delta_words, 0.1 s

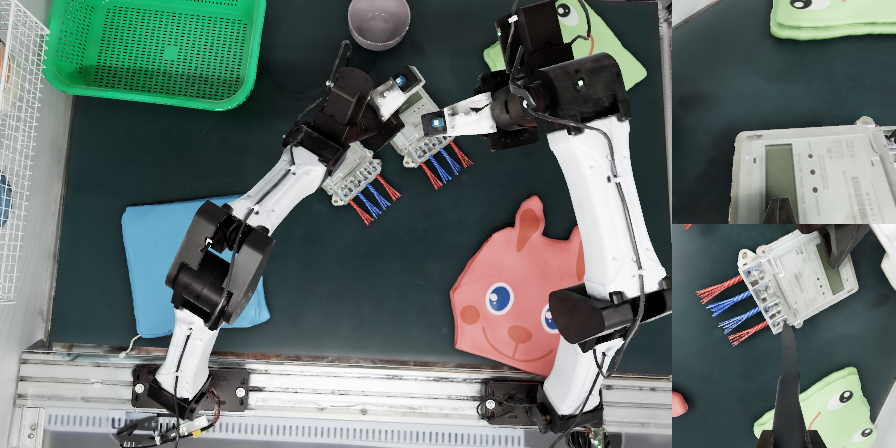R 219 729 260, -9 97 23, -19 -24 95, 18. L 113 877 331, 69 57 45, 54 1 -84, 0. Camera 940, 0 99 13, 100 0 0

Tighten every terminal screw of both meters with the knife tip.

R left 1 down 4 near 1 tipaway 0 close 18 L left 2 down 10 near 5 tipnear 1 tipleft 1
